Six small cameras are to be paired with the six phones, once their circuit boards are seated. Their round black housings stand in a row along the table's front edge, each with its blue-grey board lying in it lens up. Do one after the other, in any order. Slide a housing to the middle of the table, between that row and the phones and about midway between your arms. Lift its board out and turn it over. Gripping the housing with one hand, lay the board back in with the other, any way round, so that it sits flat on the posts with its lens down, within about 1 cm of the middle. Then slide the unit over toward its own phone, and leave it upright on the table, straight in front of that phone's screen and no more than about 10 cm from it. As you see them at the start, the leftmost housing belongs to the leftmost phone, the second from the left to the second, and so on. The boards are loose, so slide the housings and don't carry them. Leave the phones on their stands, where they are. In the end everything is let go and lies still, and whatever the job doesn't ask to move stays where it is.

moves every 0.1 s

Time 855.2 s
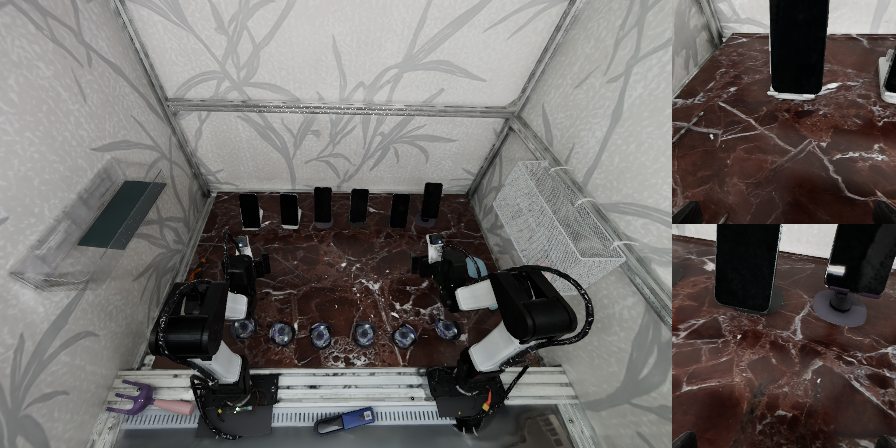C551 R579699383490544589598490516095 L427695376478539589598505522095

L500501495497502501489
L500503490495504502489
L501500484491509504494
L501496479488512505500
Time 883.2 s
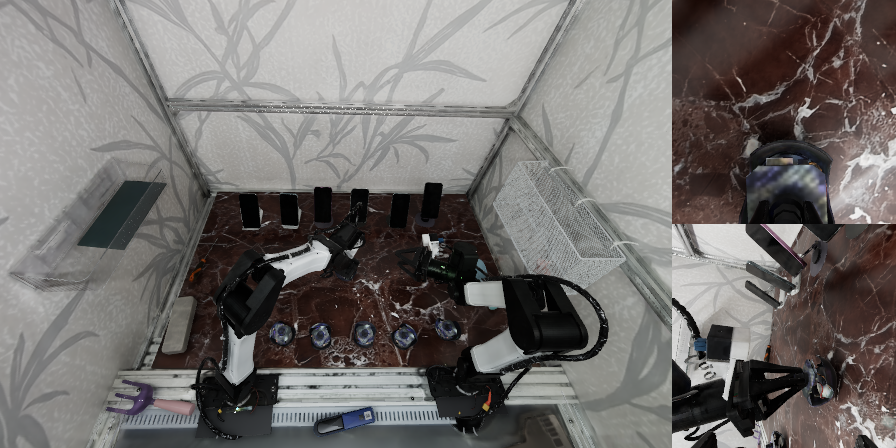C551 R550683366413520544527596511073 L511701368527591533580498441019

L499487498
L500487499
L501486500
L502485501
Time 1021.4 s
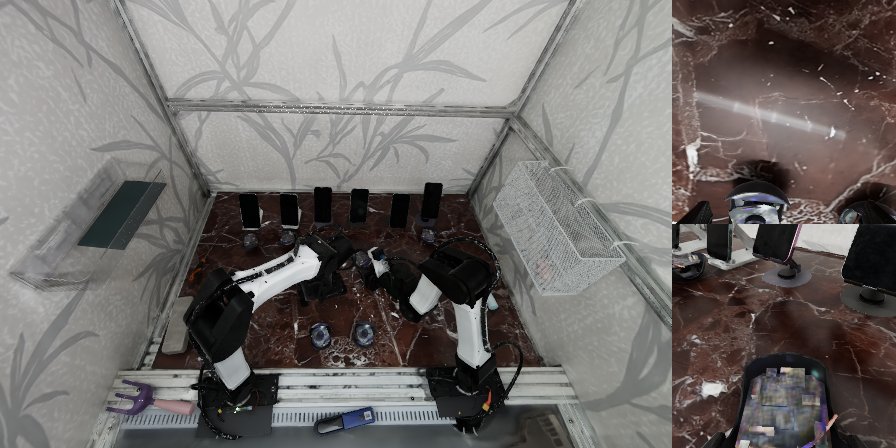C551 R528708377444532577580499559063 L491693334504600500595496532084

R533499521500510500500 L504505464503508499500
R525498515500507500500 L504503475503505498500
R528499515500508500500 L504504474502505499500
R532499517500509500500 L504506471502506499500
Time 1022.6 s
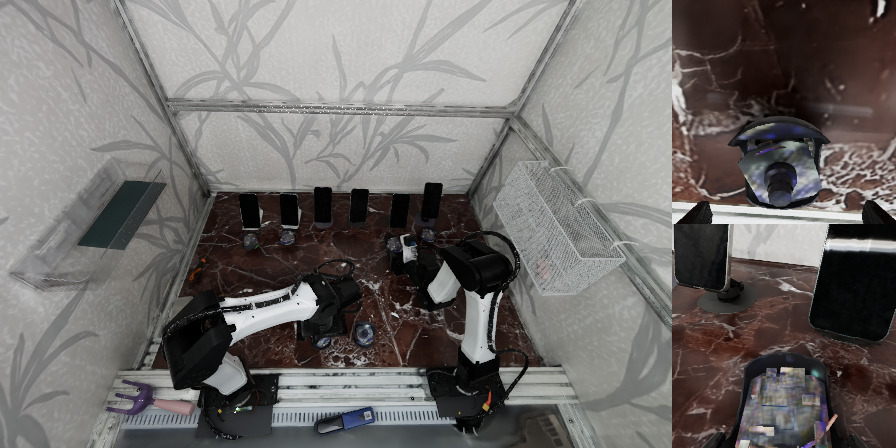C551 R558707392469531590594499533063 L492699313503600498599498514084

R514506506497504499500
R511507505497503499500
R510508505496503499500
R512508506497503499500
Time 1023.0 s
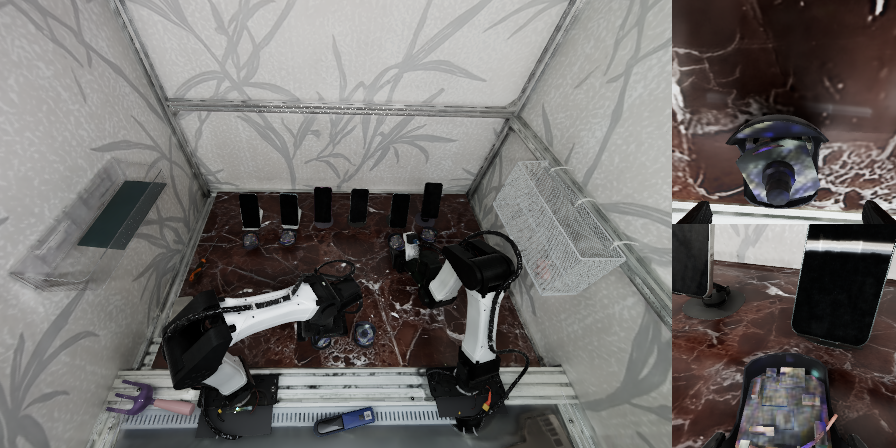C551 R560707394471531591595499531063 L492699312503600498599497514084

R512508506497503499500 L499500502
R509507506497502500500
R505507506
R503508504497501500500
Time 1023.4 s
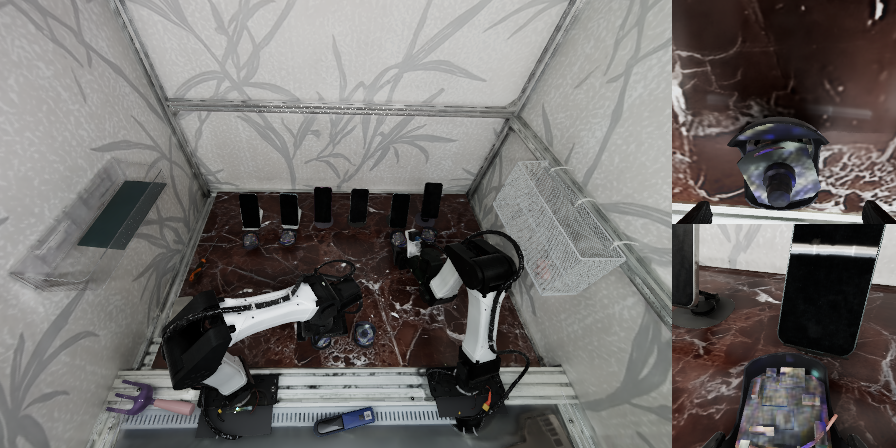C551 R562706396473530592596499529063 L492699313503600499599498514084

R504509502497501499500
R504511500496501499500
R504511499496501499500
R504511499496501499500
R503511499496500499500
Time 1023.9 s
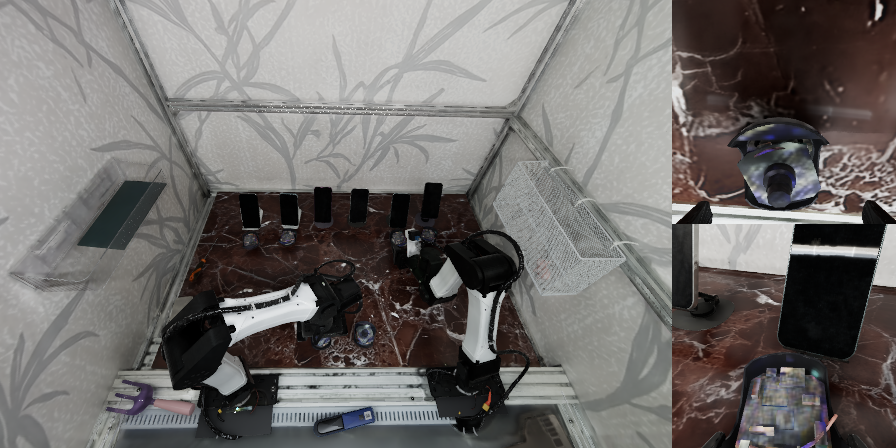C551 R562706397473530592596499529063 L492699313503600500599498514084

R503510499497500500500
R503508499
R502505499
hold
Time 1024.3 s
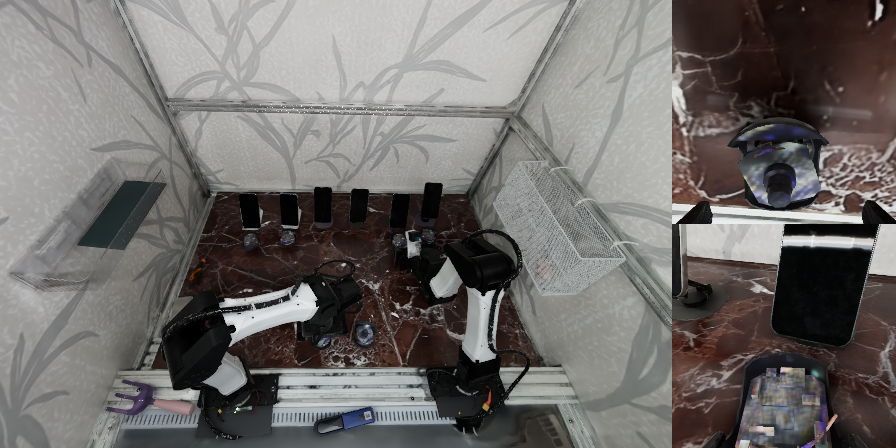C551 R563708397474532591596499528063 L492699313502600500599498514084

hold
hold
R500498497500500500519 L500503497500499500496
R501497493499500500519 L500506495
R502495490499500500512 L499513492
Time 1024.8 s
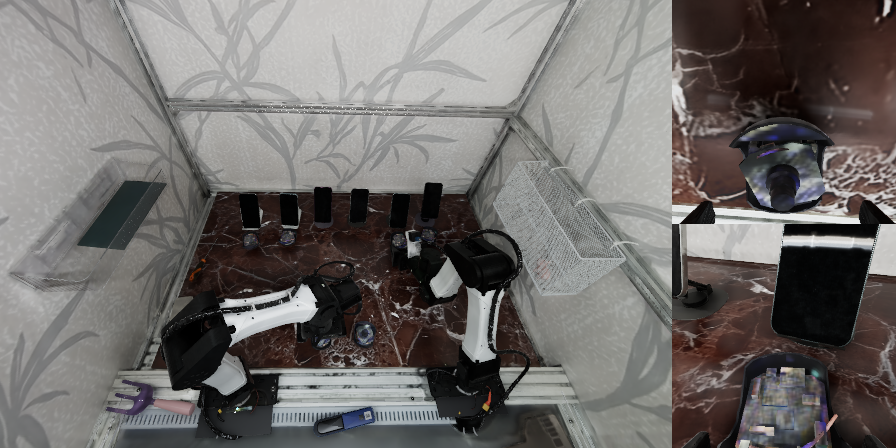C551 R563709397474532591596499528080 L492700312502600499599498514080

R502494488 L500516491500498500500
R502491489 L501515493
R502488489 L503512496500497499500
R503488488 L504510499500497498500
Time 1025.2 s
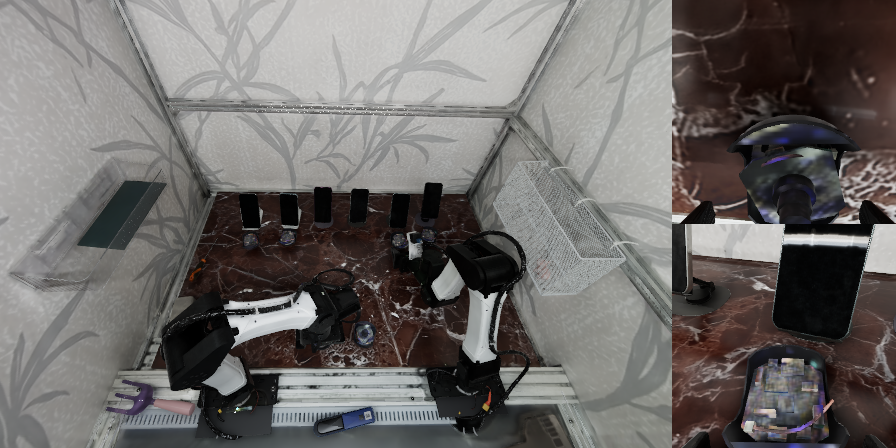C551 R563708395474533591596499528081 L491704309501600499599499515080

R503489487 L503510499
R503490488 L503510499
R503491488 L503510498
R503492488 L503510498
